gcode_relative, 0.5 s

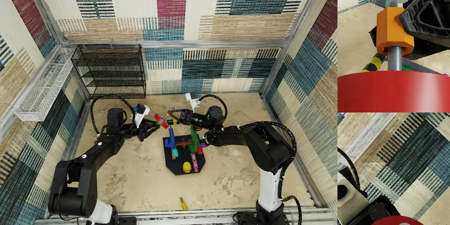R 390 46 247, 26 95 16, 65 -5 -76, 27. L 351 117 211, 36 -90 -23, -88 -41 23, 22. Camera -147 70 872, 65 -2 -76, -4 -100 -1

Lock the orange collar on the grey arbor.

T1 G91 G1 X-1.4 Y3.1 Z-1.6 A0.0 B0.0 C-0.1 S26.2
T2 G91 G1 X0.0 Y0.0 Z0.0 A0.0 B0.0 C0.0 S8.9
